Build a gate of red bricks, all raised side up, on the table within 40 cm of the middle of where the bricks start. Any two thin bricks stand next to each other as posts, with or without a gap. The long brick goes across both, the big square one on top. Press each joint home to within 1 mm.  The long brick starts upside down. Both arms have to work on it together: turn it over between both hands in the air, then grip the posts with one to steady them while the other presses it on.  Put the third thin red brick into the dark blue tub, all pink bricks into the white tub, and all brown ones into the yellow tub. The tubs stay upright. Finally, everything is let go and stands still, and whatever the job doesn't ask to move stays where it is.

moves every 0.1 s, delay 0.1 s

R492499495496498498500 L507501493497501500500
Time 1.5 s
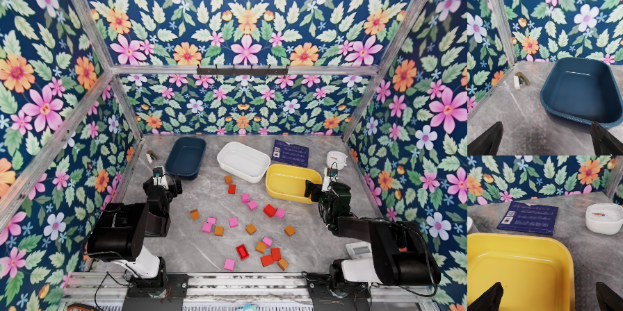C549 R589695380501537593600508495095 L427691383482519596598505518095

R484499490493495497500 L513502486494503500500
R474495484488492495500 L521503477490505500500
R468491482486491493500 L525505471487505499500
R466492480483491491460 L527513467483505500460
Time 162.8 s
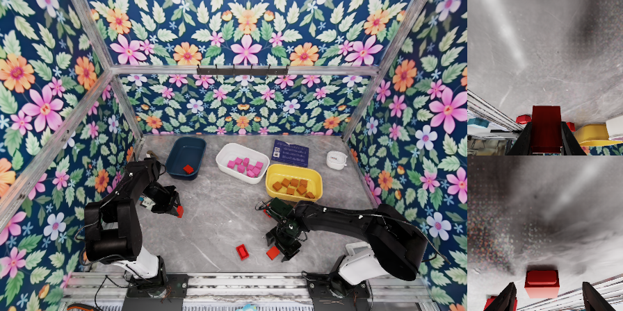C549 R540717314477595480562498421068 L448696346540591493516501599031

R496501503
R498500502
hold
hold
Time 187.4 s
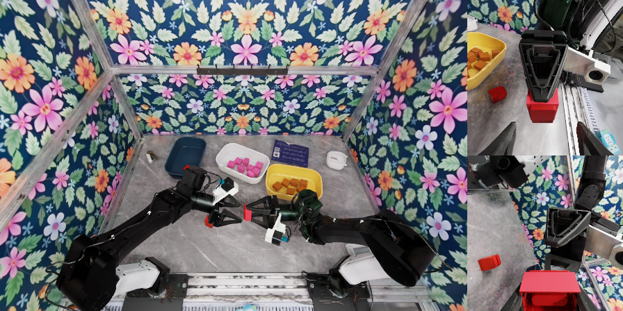C549 R511669332400500499500404526047 L506670331593536490501471404066

L513499504502498499500
L509498505502498499500
L508498505502498499500
L509499504502498498500
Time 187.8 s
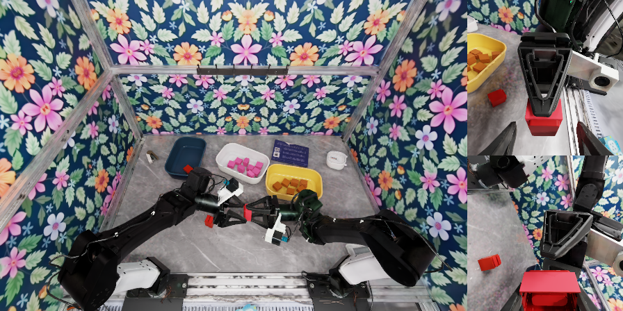C549 R511669332400500499500404526047 L510671332593536491502472404066

L510500503
L508499503
L506497504503499499500
L503496505503499499500
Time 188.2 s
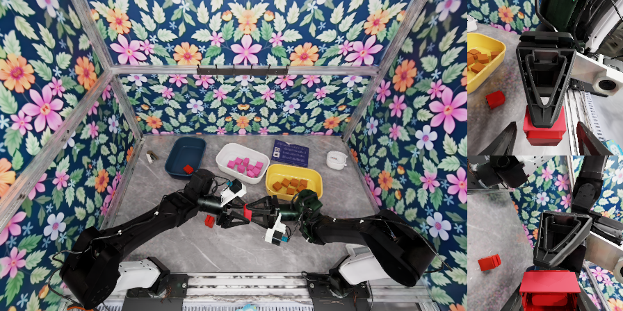C549 R511669332400500499500404526047 L512672331593536492503471404066

L502496504
L502495504
L502494503502500498500
L501494503
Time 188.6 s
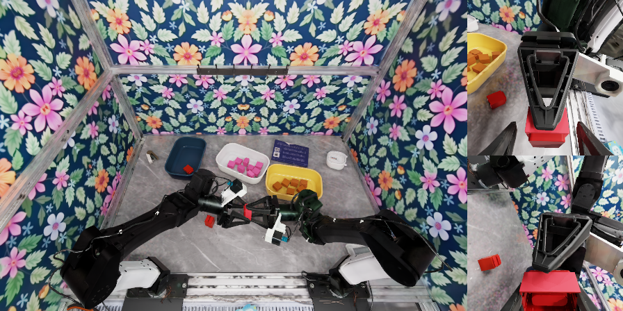C549 R511669332400500499500404526047 L512672332593537492503472404066

L501495502502500499479
L501496502501500499479
L501496501501500499488
L501496501
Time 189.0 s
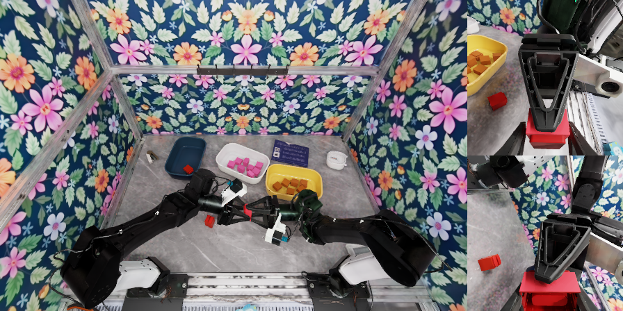C549 R511669332400500499500404526047 L513672332593536493503473404046

L500497501
L500497501
L500497501501500500460
L500498500500500500460
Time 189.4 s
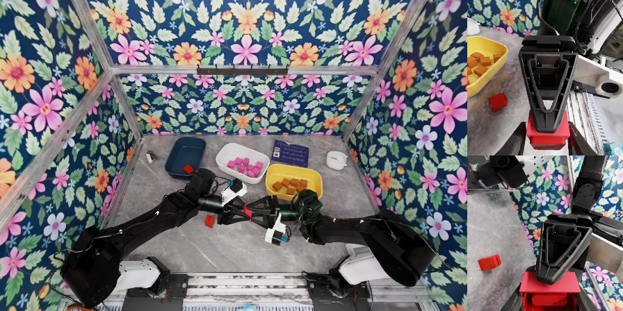C549 R511669332400500499500404526047 L513671332593536493503473404038

L500499500500500500471
L500499500500500500471
L500499500500500500471
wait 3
R500500500500500499520
R500500500500500499520
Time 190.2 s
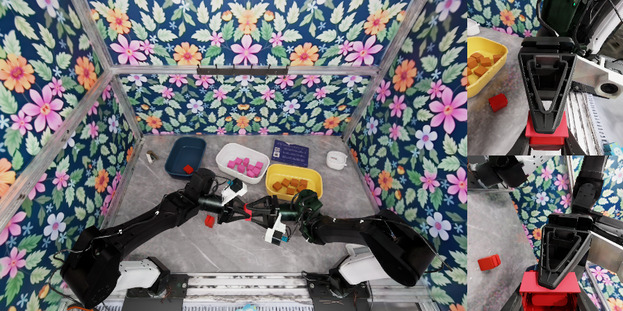C549 R511669332400499499500404527047 L513671332593536493503473404031

R500500500500500499519
hold
L499502499
R500498500 L499502499
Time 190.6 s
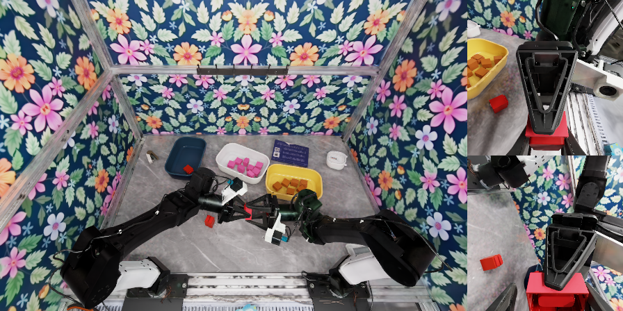C549 R511670332400501499499404527066 L513670333593535493503474404031

R500498500 L496504500496496501490
L493506501492493502490
L489508502487487504490
L485511503483484505490
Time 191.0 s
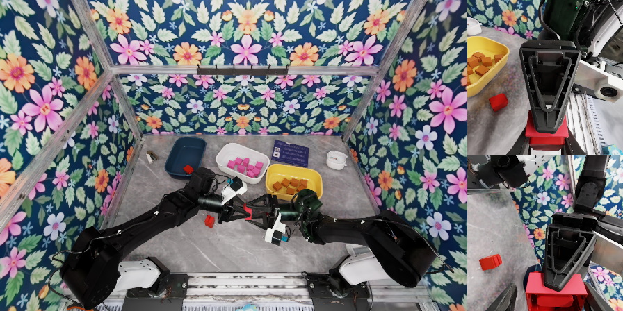C549 R511670332400500499499404527066 L513670333593536494506470405031

L483513505480481506490
L481516506478479507490
R510500500 L481519506477479508490
R519500500 L480519505477479508490
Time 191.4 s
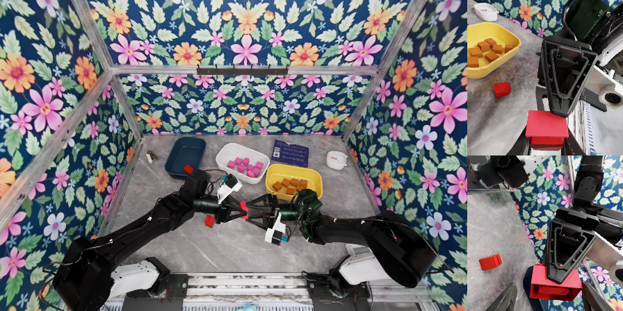C549 R511669332400500499499404527066 L509670334592538503520459411031

R520508500494502500500 L480520506477478508490
R516519498485503499500 L479521505476478508490
R504529497477504498500 L479521505476478508490
R496529500473506498500 L478522505476478508490
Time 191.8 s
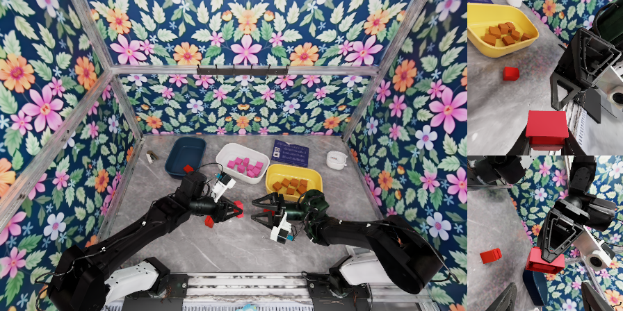C549 R515669333400499502501404528066 L505672335589545512538444426031

R489530503471508498506 L478521504476478508490
R486529504471510499506 L479519504477478508490
R485529506471512499500 L479516505478478507490
R485529507471513499500 L479514506478478507490
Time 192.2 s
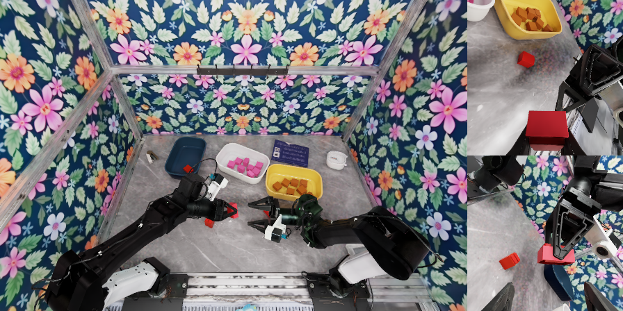C549 R513676333400503506501413550072 L500677337582554518555434449031

R485527508471513499500 L479510507479478507490
R485527509471513499500 L480508507480478506490
R485526510471514499500 L480510506479478507490
R483523510472514500500 L480513505479478507490
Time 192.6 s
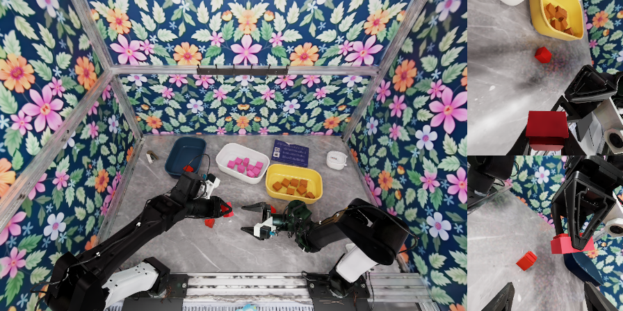C549 R507685334401509514504430572072 L495679338575563522566430474031

R482522510472514501500 L480514505478478508490
R483523510472513501500 L479515504478478508490
R483524510472513500500 L479515504477478508490
R483524509472513500500 L478515503478479507490
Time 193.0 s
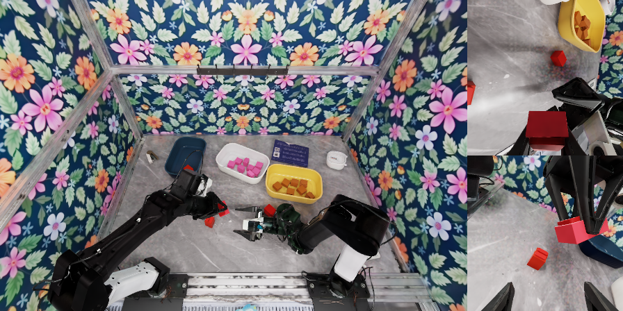C549 R501693336404516522512454588072 L490681340566572523573432505031

R482527508471513499500 L478515503478479508490
R482533507470513498500 L478515502477479508490
R483537507470512497500 L479515501477479508490
R483538506471512497500 L479515500477479508490
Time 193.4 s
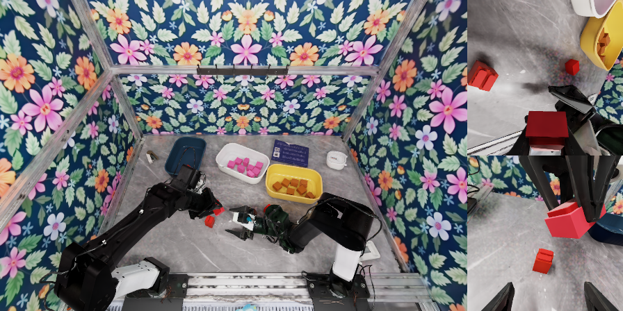C549 R494698338406522527521477595072 L486683343557579520573439532031

R484536506477510498500 L478516498477479508490
R485534505482508498500 L478515498477479508490
R489530503488505498500 L478515498477478508490
R491524502492504499500 L478515497477479508490
